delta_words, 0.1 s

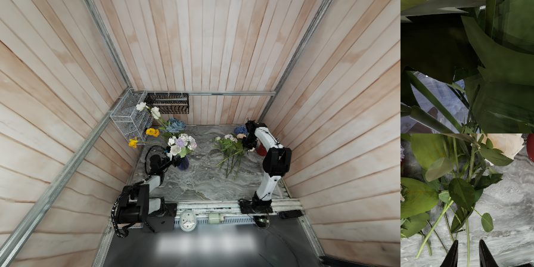R 359 768 494, 1 100 1, 90 0 -44, 23. L -133 718 421, 73 9 68, 68 -12 -72, 70. Camera 897, 0 77 64, 100 -1 0

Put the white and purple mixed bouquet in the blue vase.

R open 1 L right 1 up 33 away 4 tipaway 7 cw 1 tipleft 1 close 41
